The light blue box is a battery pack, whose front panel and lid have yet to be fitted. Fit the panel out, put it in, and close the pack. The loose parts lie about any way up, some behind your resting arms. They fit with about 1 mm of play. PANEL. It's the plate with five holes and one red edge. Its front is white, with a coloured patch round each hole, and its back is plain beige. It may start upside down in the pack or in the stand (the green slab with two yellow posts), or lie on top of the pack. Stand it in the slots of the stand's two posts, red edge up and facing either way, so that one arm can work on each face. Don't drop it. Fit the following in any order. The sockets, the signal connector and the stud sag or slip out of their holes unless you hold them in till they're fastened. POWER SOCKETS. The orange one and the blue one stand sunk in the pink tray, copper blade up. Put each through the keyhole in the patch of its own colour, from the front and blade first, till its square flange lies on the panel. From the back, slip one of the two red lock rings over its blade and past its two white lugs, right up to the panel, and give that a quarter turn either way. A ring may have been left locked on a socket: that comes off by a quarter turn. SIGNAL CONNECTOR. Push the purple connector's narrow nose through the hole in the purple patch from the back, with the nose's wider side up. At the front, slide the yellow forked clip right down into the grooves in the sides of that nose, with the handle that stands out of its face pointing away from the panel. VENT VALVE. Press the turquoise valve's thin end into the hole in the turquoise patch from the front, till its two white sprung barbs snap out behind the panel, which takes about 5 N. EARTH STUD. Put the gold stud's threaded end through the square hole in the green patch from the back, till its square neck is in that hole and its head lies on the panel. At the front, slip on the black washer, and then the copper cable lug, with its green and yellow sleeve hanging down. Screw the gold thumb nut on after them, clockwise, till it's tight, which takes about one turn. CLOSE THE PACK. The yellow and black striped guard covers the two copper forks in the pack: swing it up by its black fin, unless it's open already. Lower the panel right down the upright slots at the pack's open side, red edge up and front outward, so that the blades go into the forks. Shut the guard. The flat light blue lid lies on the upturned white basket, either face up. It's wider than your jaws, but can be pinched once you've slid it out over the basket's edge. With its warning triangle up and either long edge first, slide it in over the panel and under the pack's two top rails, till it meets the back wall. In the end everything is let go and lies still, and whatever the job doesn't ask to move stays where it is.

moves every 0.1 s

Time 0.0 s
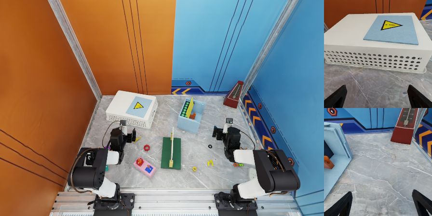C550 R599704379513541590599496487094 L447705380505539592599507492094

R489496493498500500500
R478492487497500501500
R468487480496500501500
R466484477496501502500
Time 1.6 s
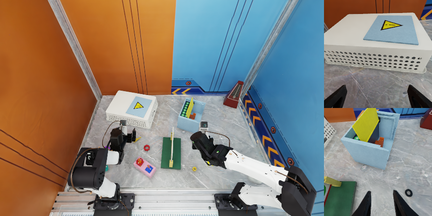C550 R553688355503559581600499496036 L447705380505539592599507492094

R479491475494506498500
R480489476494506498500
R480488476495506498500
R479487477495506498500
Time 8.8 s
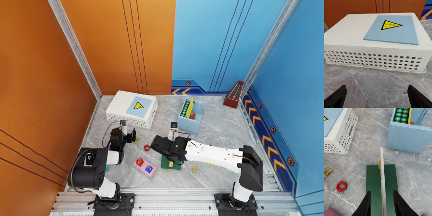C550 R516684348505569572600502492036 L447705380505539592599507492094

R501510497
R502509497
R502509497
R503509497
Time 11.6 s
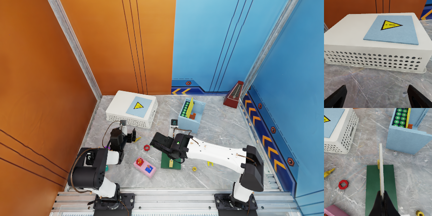C550 R516678347504571570600501493005 L447705380505539592599507492094

R501462501
R502463501
R503473500
R504483500
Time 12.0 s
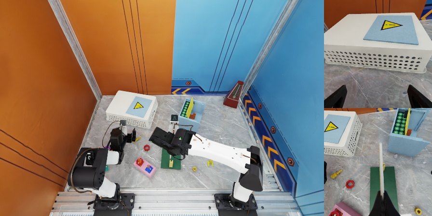C550 R515670347503571570600503493005 L447705380505539592599507492094

R505489500501501497495
R504490501
R502489502
R501487503
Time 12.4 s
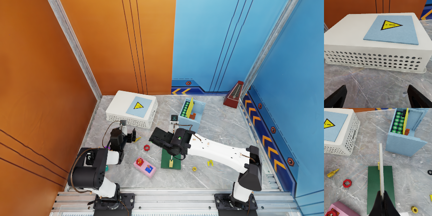C550 R516670347505572569600500493005 L447705380505539592599507492094

R501488503
R502492502
R503496502
R502497502
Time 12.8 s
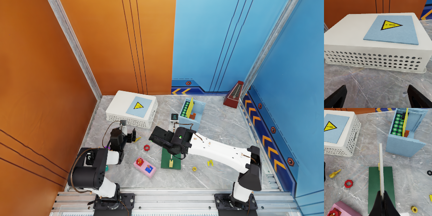C550 R516668347505571570600501493005 L447705380505539592599507492094

R501497502
R500497501
R500499501
hold
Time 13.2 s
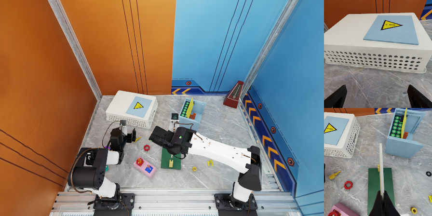C550 R516668347505570571600500492005 L447705380505539592599507492094

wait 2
R502499500497500505495 L507493497502504501500
R505498500494500510495 L514485493504509502500
R508496499490500516495 L524475488507514503500
R511493498487500521495 L532468485510519505500
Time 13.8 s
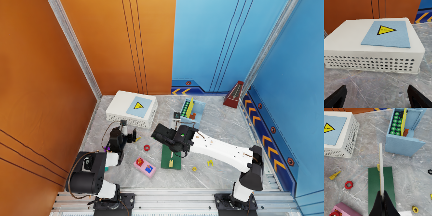C550 R518668349503574567599506490005 L450700378510535593599509486094

R508490496489499519495 L528476487507517505500
R504489493489498521495 L528479486506518505500
R502493492488497522495 L530480484506519506500
R501497492489496519495 L527483485505516505500
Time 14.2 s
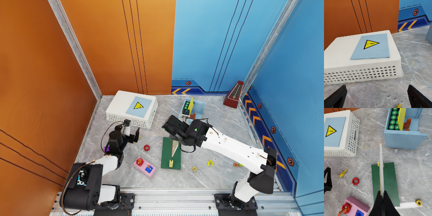C550 R523666349492579560597520486005 L458691375524527593595515472094

R502494493488497521495 L529480484506518505460
R500491493488497524495 L530480483506519506460
R498492492489496521495 L526483485505516505461
R498490492489496523495 L529478484507518506481
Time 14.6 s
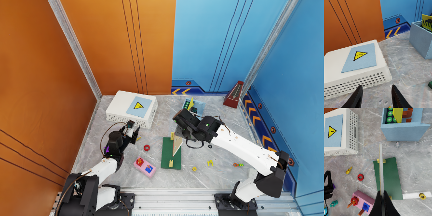C550 R527665350481583552592533480005 L465685371537522590589521459041

R497489492489496524495 L531475484508519506490
R495490491490496522495 L526477487507517505500
R497488492490496523495 L528470487509518505500
R496486491489496525495 L530468486510519505500
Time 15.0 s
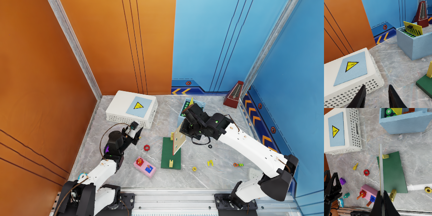C550 R530664350469584544585545474005 L472679367549518585581527447036

R495488491491495523495 L527471487509517504500
R496485492491496524495 L529469486510518505500
R495484491490495526495 L530468485510519505500
R493485491492494523495 L526472486508517505500
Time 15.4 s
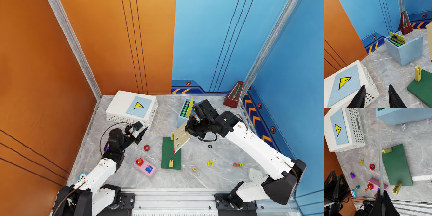C550 R533664351457582537576555466005 L481671364562514577570535437036

R495484492492495525495 L527468484510518505500
R495482490492494527495 L529468482510519505500
R493482490493494524495 L526473484508516504500
R495479491493494525495 L527470483509517504500
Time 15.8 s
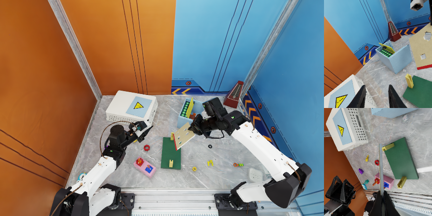C550 R537663352445578531565563458005 L488663360573511567558542430036

R494478491492494527495 L528469482510519505500
R493481489494494524495 L524472484509516504500
R495479490493494525495 L526471483510517505500
R495477489493494527495 L528474482509519506500
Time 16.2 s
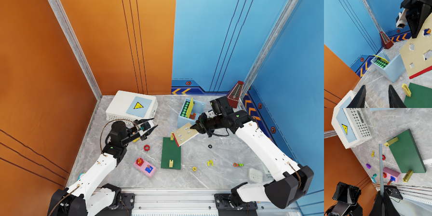C550 R539662352434571525553568450005 L496655356582507556545551427036

R494477489495493525495 L524478485507516505500
R497477489494494526495 L525476483508517505500
R496475488494493528495 L526476481508518506500
R495476488495493525495 L523480484506516505500
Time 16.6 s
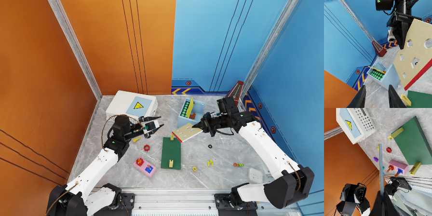C550 R542660352423561521540571442005 L504647353590507543531559425036

R496475489496494525495 L522479484507516505500
R495474488496493525495 L520483484506515505500
R497476488496493524495 L521483484506515504500
R497477488498493521495 L516485486505513503500
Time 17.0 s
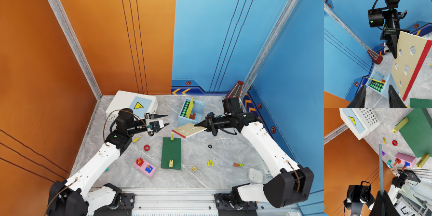C550 R544659353416550519528571436005 L510640349595508531519565426036

R496477488498493521495 L513488488504511503500
R496478487498493521495 L511490489503510503500
R497478488498494520495 L510490489503509503500
R498477488499494519495 L509491490503508502500
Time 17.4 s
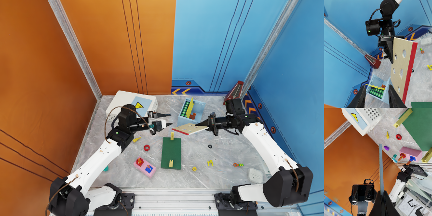C550 R545658353411542517519569431005 L513637348597509524512568427036

R497476487500493518495 L508492491502507502500
R497477487502493516495 L506494492502506502500
R498477487500493518495 L504495493501505501500
R500477487499494520495 L502496494501504501500
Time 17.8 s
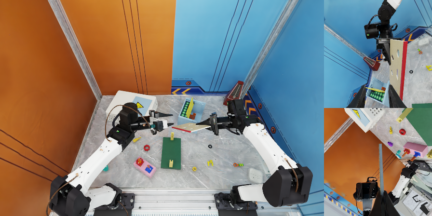C550 R546657354408535517513568428005 L514636347597510521509569428036

R501478487499494519495 L502497495500503501500
R499478486501493516495 L502496496
R496477486504492513495 L502496496
R495479485505492511495 L501497496
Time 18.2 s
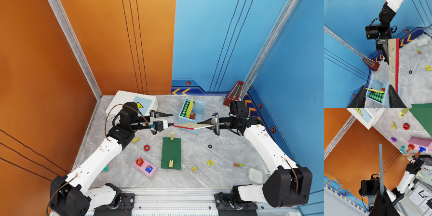C550 R547656354406529517507566425005 L515636346598510520507569428036

R496481485505493510495 L501499497
R496482485505493510495
R497484487504493509495
R497487491502494507495
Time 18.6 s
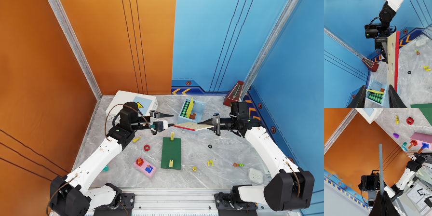C550 R546653352404524515506569428005 L515636345598511518506569428036

R498492494501495505495
R498495496501497503495
R499498498
hold
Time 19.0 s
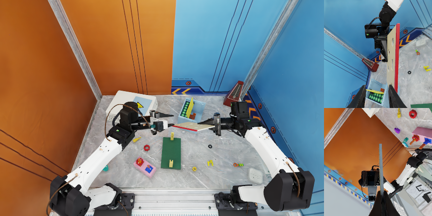C550 R546651350403520512506570429005 L515636345598511518506569428036

hold
hold
hold
L502505494501500499500
L505510488
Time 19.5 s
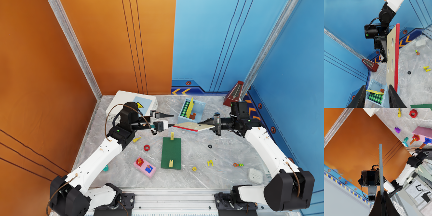C550 R546651350403520512506570429005 L516636344598510517505569428036

L504511488
L502511489501498498500
L500508492502497498500
L501509492501497498500
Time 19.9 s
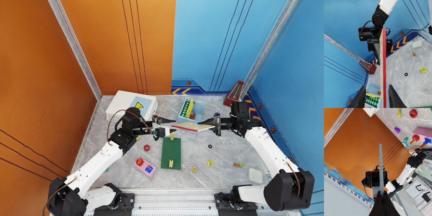C550 R546651350403520512506570429005 L518639340598510515504570429036

L501507494501497498500
L500505497500497498500
L501505500500496498500
L503504500500496498500
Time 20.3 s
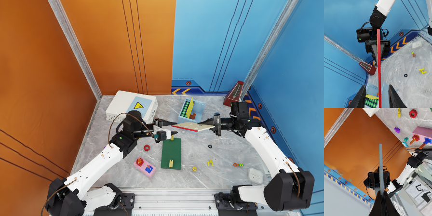C550 R546651350403520512506570429005 L519641338598509515505571430036

L505505500499497499500
L505504502499497499500
L502505503499497499500
L500505505498496499500
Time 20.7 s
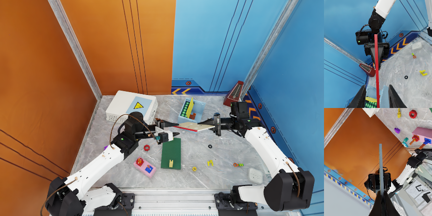C550 R546651350403520512506570429005 L521640337599508515505572431036

L499506505498496500500
L499507505498497500500
L499507504498497500500
L499507504497497500500
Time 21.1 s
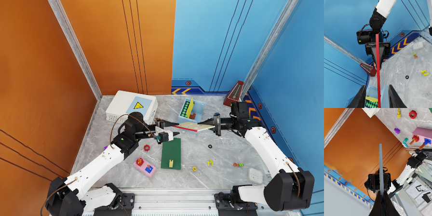C550 R546651350403520512506570429005 L521640337598508516506572431036

L499507503498498500500
L499504502
hold
hold
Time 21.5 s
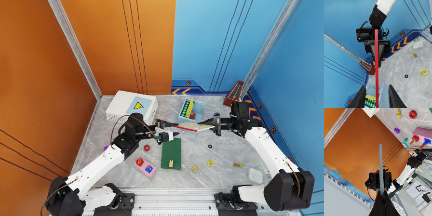C550 R546651350403520512506570429005 L521642338598508517507571430036

hold
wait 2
L504501500
L508501501
L511501502
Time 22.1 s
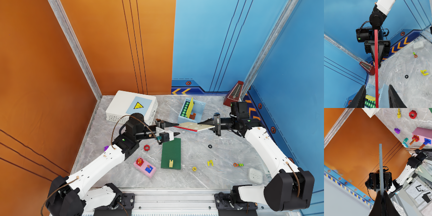C550 R546651350403520512506570429005 L522642338598508517506571430036

L512500503
L512497504
L511494504
L509491503
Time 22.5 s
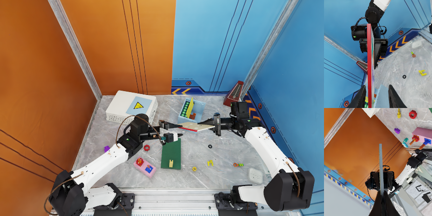C550 R546651350403520512506570429005 L525645338598510517505569428036

L508488503502499498500
L508486503503499498500
L507486503503499498500
L508488503502500498500
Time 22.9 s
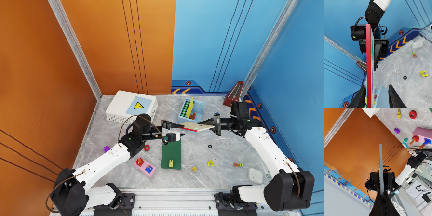C550 R546651350403520512506570429005 L527646338598510517505569428036

L508488504502500498500
L507488503502500498500
L504488502503500498500
L502487501503500498500
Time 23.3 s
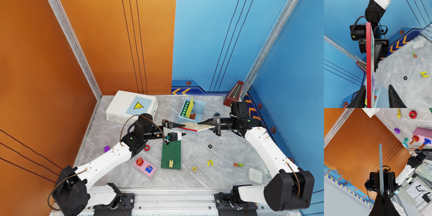C550 R546651350403520512506570429005 L529646339598510517505569428036

L502487501503500498500
L502487501503500498500
L502488501502500498500
L502490501502500498464
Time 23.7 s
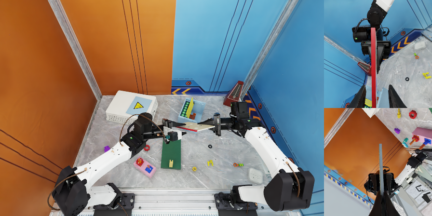C550 R546651350403520512506570429005 L529643339598509518506570429025

L501495500501500499464
L501499500500500500486
hold
L501500500500500500495
L501500500501500500495
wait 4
R500500500499500500518
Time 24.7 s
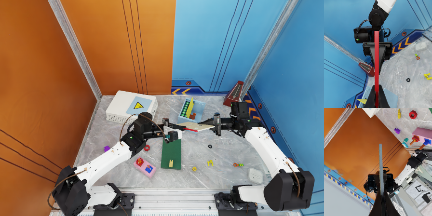C550 R546651351403520512506570429007 L529643339598508518507570429005

R500500500499500500518
R500500500499500500514
L497497501
L497496500
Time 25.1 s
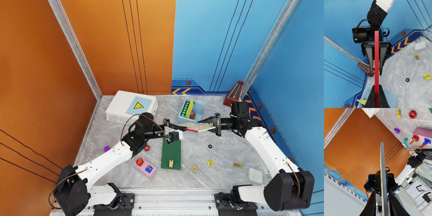C550 R546651350403520512506570429022 L530644339598509518506570429005

L497496500
R510497499 L498497499
R519495498 L498497499
R525493498 L498497500
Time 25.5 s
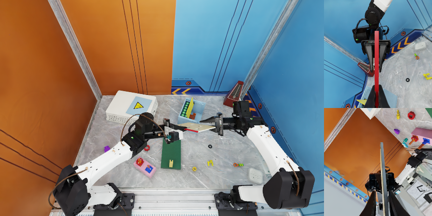C550 R549650351403521514505569428022 L530644339598509518506570429005

R525494495 L498497500
R522496491501497501500 L498497499
R522496488501497502500 L498498499
R513499486505496501500 L498501500496497500495
